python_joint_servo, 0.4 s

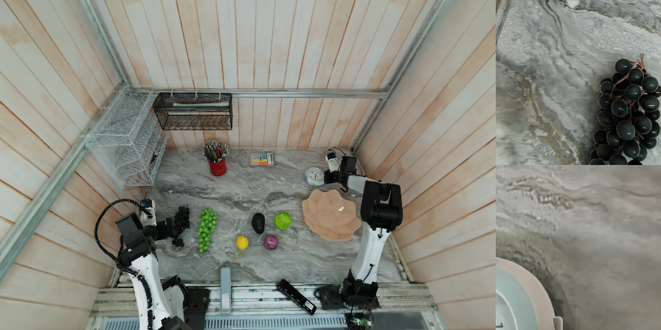R joints -11 128 82 -3 -15 -16, 553 -359 24, 68 14 -72, 20 -98 0, 0. L joints 34 47 34 -34 17 17, 238 404 151, 70 11 -71, 17 -99 1, 91. Camera -91 66 910, 63 -1 -78, -2 -100 0
right.servo_j([-0.194, 2.230, 1.437, -0.045, -0.259, -0.273])
right.gripper.move(0.000)
left.servo_j([0.595, 0.822, 0.594, -0.599, 0.299, 0.301])
left.gripper.move(0.091)

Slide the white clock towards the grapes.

right.servo_j([-0.048, 2.196, 1.374, 0.017, -0.157, -0.149])
left.gripper.move(0.092)
